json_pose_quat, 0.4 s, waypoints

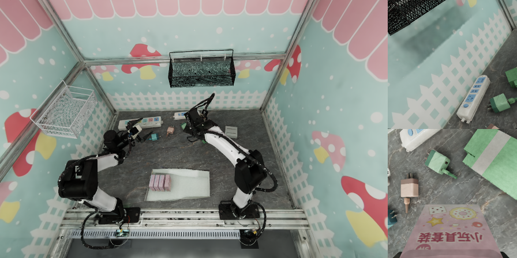R 385 -89 194, 59 16 -79, -30 -87 -39, 65. L 405 175 225, 66 -75 4, -60 -57 -56, 82. Camera -152 -93 922, 60 0 -80, -3 -100 -2
{"right": {"position": [0.385, -0.089, 0.194], "rotation": [0.149, -0.924, 0.209, -0.285], "gripper": 0.065}, "left": {"position": [0.405, 0.175, 0.225], "rotation": [0.090, 0.520, -0.456, 0.717], "gripper": 0.082}}

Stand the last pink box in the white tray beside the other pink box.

{"right": {"position": [0.331, -0.067, 0.184], "rotation": [0.142, -0.957, 0.016, -0.252], "gripper": 0.061}, "left": {"position": [0.403, 0.172, 0.203], "rotation": [0.106, 0.539, -0.463, 0.696], "gripper": 0.084}}
